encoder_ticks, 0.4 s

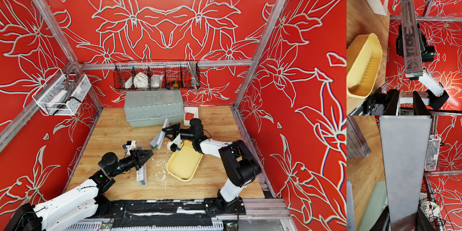R joints 24 94 45 41 -52 -89, 326 -10 213, 23 97 -8, 15 5 99, 32. L joints -37 49 13 32 27 -90, 200 59 214, 45 -89 -7, 6 -5 100, 16. Camera -134 -63 859, 67 0 -74, -3 -100 -3
2326,3119,2557,2513,1451,1034,32,1631,2606,2200,2414,2352,1020,16

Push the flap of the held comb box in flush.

2323,3153,2572,2611,1409,1022,26,1617,2624,2217,2466,2351,1018,15
